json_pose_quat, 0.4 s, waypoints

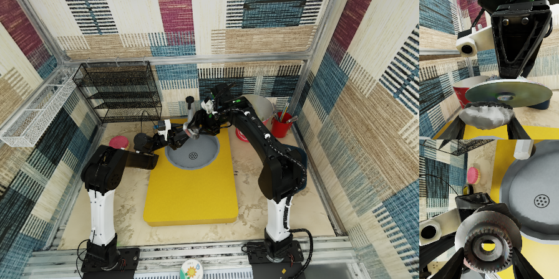R 401 -26 273, 23 72 -66, 12 -69 -72, 54. L 425 9 239, 20 -94 27, -96 -25 -17, 45. Camera -147 -75 853, 64 -1 -77, -4 -100 -2
{"right": {"position": [0.401, -0.026, 0.273], "rotation": [0.394, -0.910, -0.008, -0.128], "gripper": 0.054}, "left": {"position": [0.425, 0.009, 0.239], "rotation": [0.447, 0.435, -0.421, 0.658], "gripper": 0.045}}

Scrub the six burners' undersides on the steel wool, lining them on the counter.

{"right": {"position": [0.301, -0.055, 0.233], "rotation": [0.235, -0.954, -0.121, -0.140], "gripper": 0.028}, "left": {"gripper": 0.041}}
